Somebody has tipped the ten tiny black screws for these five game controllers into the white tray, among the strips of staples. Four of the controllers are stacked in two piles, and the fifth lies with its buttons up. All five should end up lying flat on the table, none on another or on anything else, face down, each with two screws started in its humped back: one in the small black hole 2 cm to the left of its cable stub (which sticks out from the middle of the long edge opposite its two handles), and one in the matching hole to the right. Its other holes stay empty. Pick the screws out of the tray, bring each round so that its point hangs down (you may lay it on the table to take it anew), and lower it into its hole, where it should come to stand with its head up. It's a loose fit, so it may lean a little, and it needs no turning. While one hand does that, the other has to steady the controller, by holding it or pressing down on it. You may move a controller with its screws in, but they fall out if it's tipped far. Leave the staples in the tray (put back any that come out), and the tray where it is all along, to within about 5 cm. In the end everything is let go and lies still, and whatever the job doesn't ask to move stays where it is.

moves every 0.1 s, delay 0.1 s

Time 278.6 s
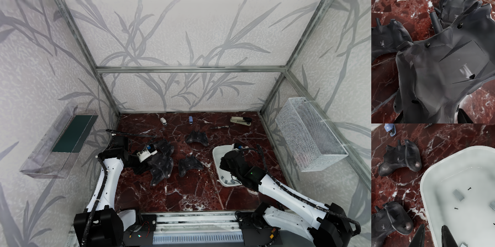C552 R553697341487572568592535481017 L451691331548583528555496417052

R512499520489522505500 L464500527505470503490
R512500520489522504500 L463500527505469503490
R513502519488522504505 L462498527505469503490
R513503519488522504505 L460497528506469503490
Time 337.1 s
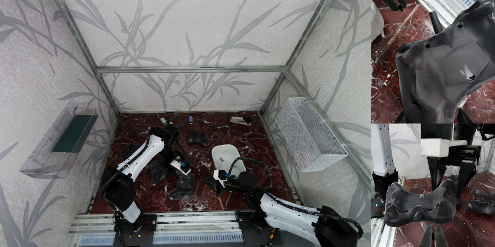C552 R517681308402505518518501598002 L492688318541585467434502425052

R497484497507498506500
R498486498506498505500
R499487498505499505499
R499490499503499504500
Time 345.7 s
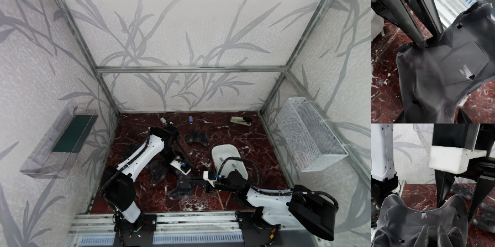C552 R505680309401501514514494599009 L492688319541585467434503425052

R500500502
hold
R500498501
R500497502501501501500
R500492501502501502500
R501487501503501503500
R505485501503502504500
R509482500504502505500
R521481497504502505500
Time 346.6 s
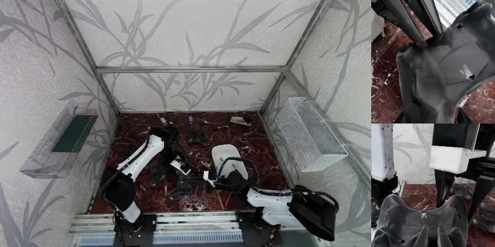C552 R506680308401500515515494599009 L492688319542585467434503425052

R532481496504501505500
R528486498498505502500 L497502501
R517489499493508499500 L496503503502501503490
R507495499490510496500 L494507517501498503490
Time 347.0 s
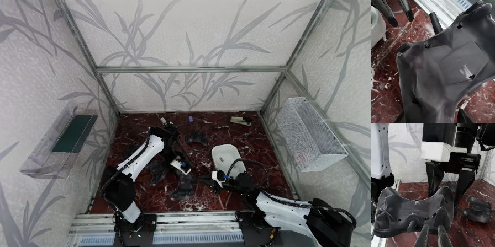C552 R515679309402501521521495598009 L493687318543583465435503424052

R505500504488512495500 L493510532500495504490
R504497508489513496500 L492513541499493504490
R504492511490514498500 L491519546497492504490
R504485511491515499500 L491520544497492504490
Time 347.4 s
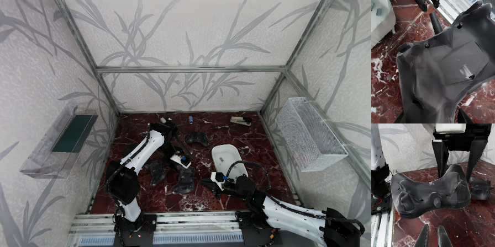C552 R517686307406516529530506595009 L492688326545583467439502421052

R503479511492514501500 L492519541497493504490
R503478511492515501500 L495524537497494504490
R503480511492515501500 L498530533497495504490
R503479510493514502500 L499533529497496504490
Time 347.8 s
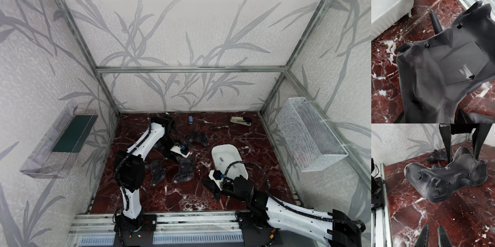C552 R519690309412529538543513589009 L491692339547583469446499416052

R503479511492515502505 L502539527498497503490
R503477511492515503505 L505542526501498502490
R501475510493514504500 L506542524
R501477510492514503500 L508544524
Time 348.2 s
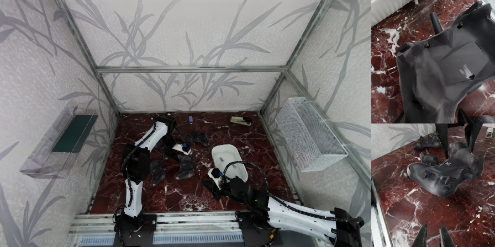C552 R522693310421542545555518581013 L492702346546582467448494415052

R501480510491515502500 L510547523
R500480509492514503500 L510545522
R500481509491516502500 L507540517
R501484510489517501500 L504534512503500501490
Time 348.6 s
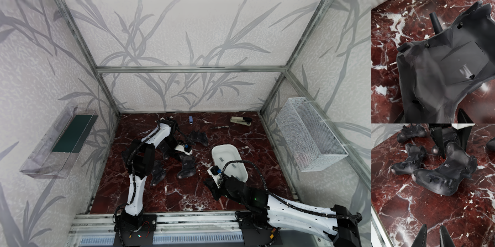C552 R524695311431553549567522571013 L494714351546582467449493414052

R501484511488519500505 L502528507
R502486511487520500505 L500528503
R503488509486520500500 L499529500
R503490509486521499500 L499528499
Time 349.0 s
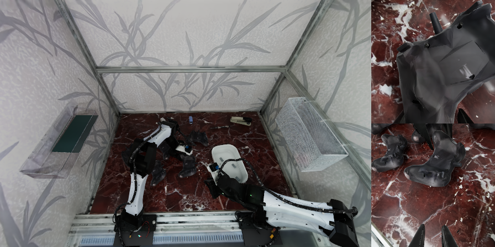C552 R526698312446567550580524555017 L495719354547583469450497414052

R503491509486521499500 L499523499
R503493509486521498500 L499518499
R503494509486521498500 L498516499
R503496509486521498500 L498515498
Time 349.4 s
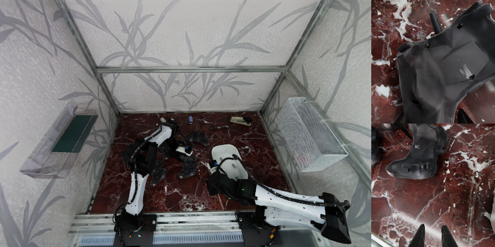C552 R529702313463581546591522535017 L496722354547583470450497414052

R503498509486521498505 L498515497
R502500508485520497505 L498515497
R501504506484520497500 L498514497
R499506505484519498500 L498510498
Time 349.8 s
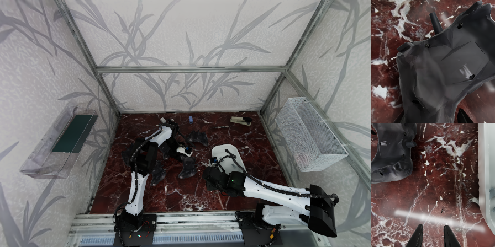C552 R532706315482591538598515513022 L495724354547583469450496414052

R499516503484519498500 L498505500
R498521503485518498500 L498501501
R495515502489514500500 L498500501
R491511503493510503500 L498500501
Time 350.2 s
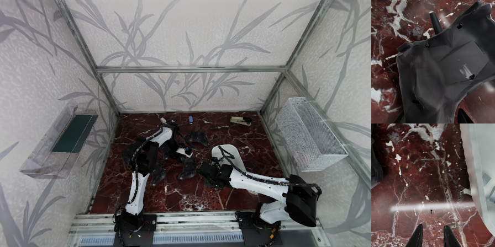C552 R535715315498597524600504493022 L496725353547582468449495414052

R487507504497507505500 L498500501
R486508506499506506500 L498500501
R486508506499505506500 L498500501
R487507507500504506500 L498500501
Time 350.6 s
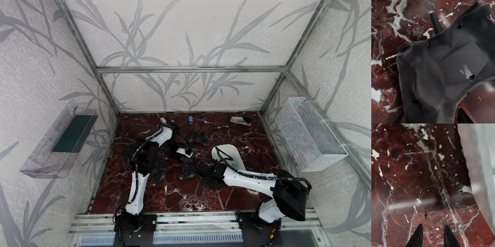C552 R536720315503598518599500486022 L496725353547582468449495414052

R489506506500504505500 L498500501
R490505505500503505500 L498500501
R490505505500503505500
R490505505500503505500
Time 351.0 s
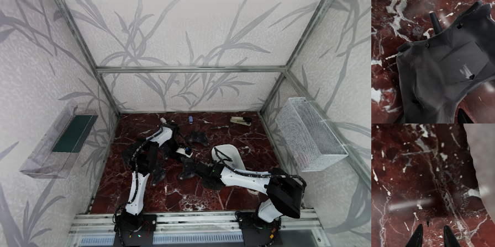C552 R535724315503599516599500484022 L496725353547582468449495414052

R490505505500503504500
R490502504500503504500
R491499505501502505500
R491496505501502505500
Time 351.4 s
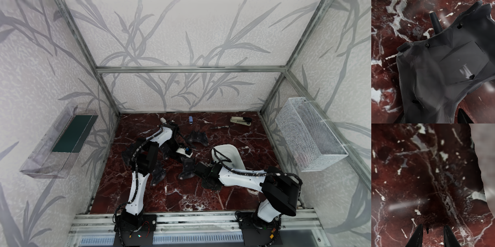C552 R535727315504599514598498482022 L496725353547582468449495414052

R491495505502501505500
R491495505502501505500
R491495505501501505500
R492495504501501505500
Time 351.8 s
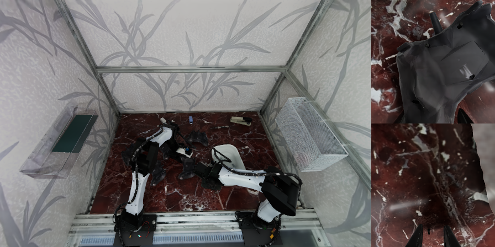C552 R534727315503599515598500482022 L496725353546583468449495414052

R493495503501501504500
R495495503501501503500
R496496502
R497496502
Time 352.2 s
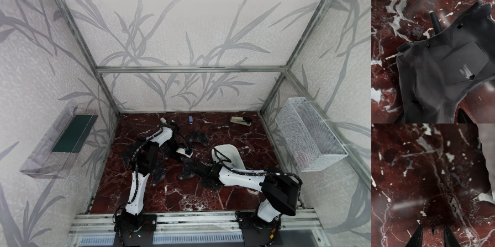C552 R533727315501599514598502481022 L496725353546583468449495414052

R497496502
R498496502
R498497501
R498498501
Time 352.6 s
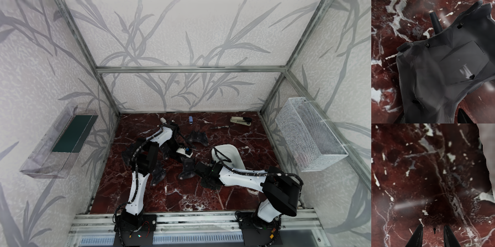C552 R533726316500599515598503480022 L496725353546583468449495414052

hold
hold
hold
hold
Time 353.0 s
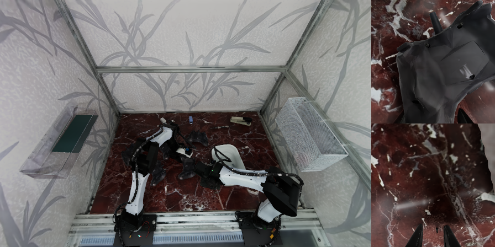C552 R532726316499599515598504480022 L495725353546583468449495414052

hold
R501503499500498498500 L500502500
R501505498499497498500 L500503500
R501507497499497497491 L501503500
R502509497498496496491 L501503500
R502509497498496496494 L501503500500500500522
R502509497498496496500 L500503500500499500522
R502508497498497496500 L500503500500499500519
